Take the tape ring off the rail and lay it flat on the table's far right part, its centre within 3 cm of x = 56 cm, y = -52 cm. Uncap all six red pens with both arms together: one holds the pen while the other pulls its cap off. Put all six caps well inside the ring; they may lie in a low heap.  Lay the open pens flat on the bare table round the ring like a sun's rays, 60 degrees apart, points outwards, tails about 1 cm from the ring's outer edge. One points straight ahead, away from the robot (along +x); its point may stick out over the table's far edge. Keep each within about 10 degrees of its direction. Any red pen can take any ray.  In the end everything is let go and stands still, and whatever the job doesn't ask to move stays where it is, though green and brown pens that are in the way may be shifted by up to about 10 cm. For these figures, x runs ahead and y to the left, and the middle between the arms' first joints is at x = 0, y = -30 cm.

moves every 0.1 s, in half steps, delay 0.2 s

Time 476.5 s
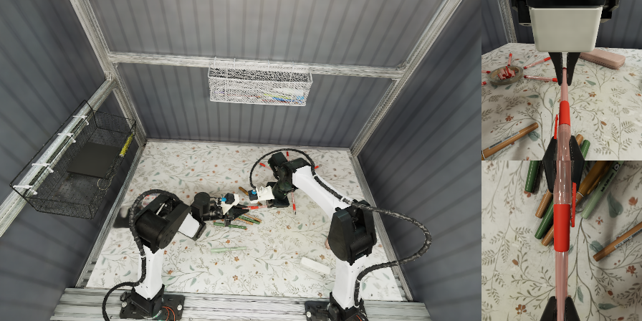C551 R532697352473596496484500599008 L510698348598511517517500401012

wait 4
R564510506501506474493 L486500497
R625518511499514450493 L472500494
R669518509498518432493 L462500492
R715518508497522412493 L453500491
R743512505497522400493 L452496495
R707496485491514414493 L464484492506500500490
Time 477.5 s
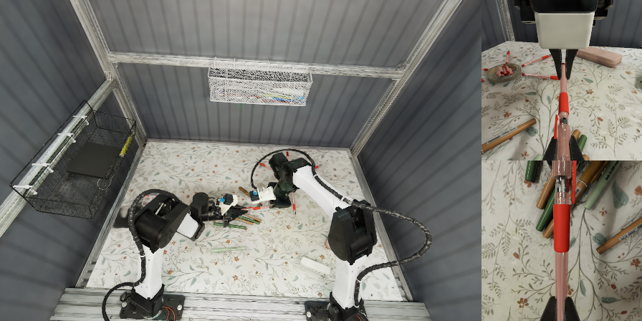C551 R539698353484599497487501599008 L507699348598512516516498401012

R623486471494480464493 L481478491510500497490
R560478469499454510493 L490478495510500497490
R526466465506450534493 L505498520500494502490
R506446472516456543493 L516512543492486506490
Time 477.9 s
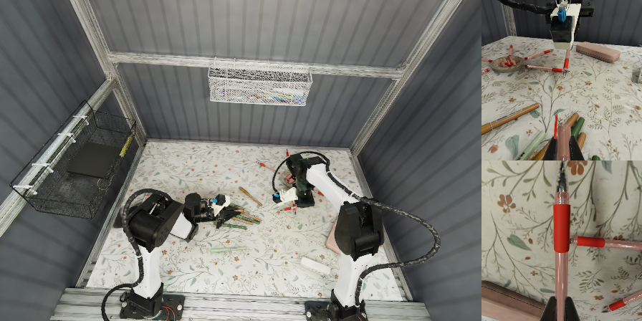C551 R568701353518598495495506600008 L502700347598512516516497401012

R489450485516466533493 L541518590489478511490
R482466493509476522493 L563528623483470515490
R482482497505484512493 L584532644479464519490
R488488495502488508493 L592534651477460521490
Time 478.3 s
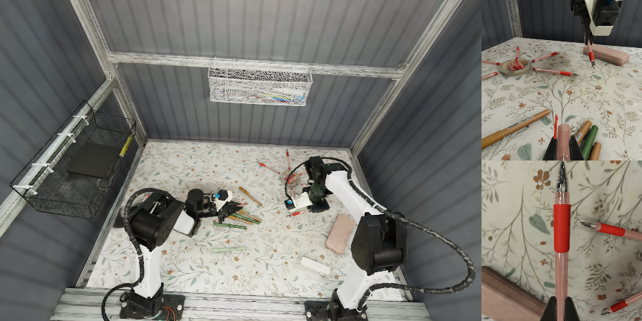C551 R573697349504600500480501598007 L505698355597513519520497402012

R492488492500492506493 L600534651475456523490
R492486492500492506493 L602536649475452525490
R494486492500496504493 L605536634475450527490
R498486494 L607534624478448529490
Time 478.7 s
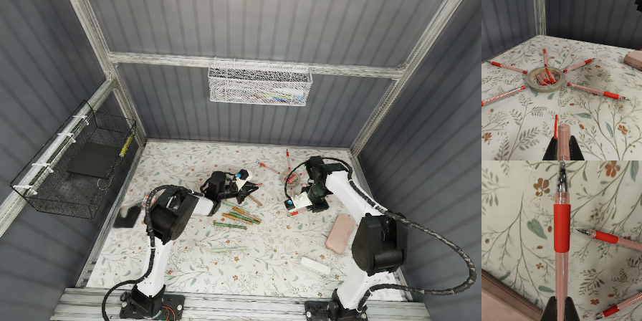C551 R571697349500600501476499597007 L523697378593519532533495406012

R500486494 L602532603480448529490
R500490496 L595532585480448531490
R500494498 L581536562482446533490
L571538546484446533490
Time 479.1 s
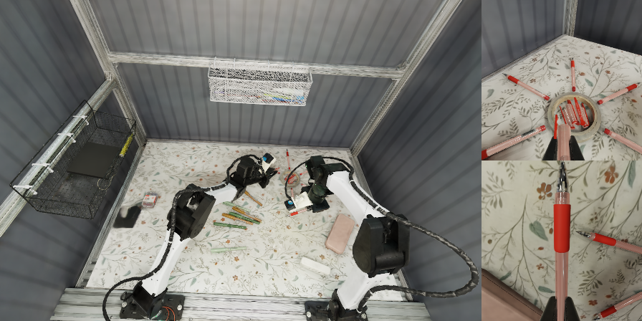C551 R571696348499600501474498597007 L545695396584527547550494414012

R500498502 L553542525488456529490
R500498504 L541544512493466522490
R500498504 L520564501493476518490
R500498504 L508576500493484516490
